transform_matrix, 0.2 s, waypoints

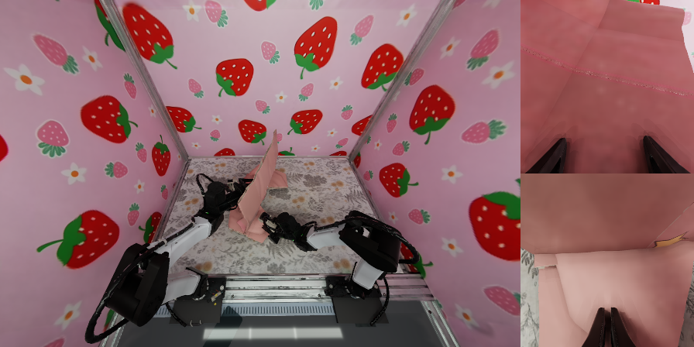R 237 42 29, 39 68 -62, 87 -49 1, 7. L 332 80 236, 56 -82 -14, 30 4 95, 73. Camera -52 63 799, 64 0 -77, -1 -100 0
right matrix: 0.299 0.872 0.388 0.237 0.541 -0.490 0.683 0.042 0.786 0.005 -0.619 0.029; gripper: 0.007
left matrix: 0.775 0.301 0.555 0.332 0.571 0.041 -0.820 0.080 -0.270 0.953 -0.140 0.236; gripper: 0.073

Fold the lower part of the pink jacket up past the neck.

right matrix: 0.327 0.876 0.354 0.232 0.571 -0.482 0.664 0.035 0.753 -0.015 -0.658 0.018; gripper: 0.005
left matrix: 0.776 0.296 0.557 0.335 0.574 0.034 -0.818 0.088 -0.261 0.955 -0.143 0.237; gripper: 0.058
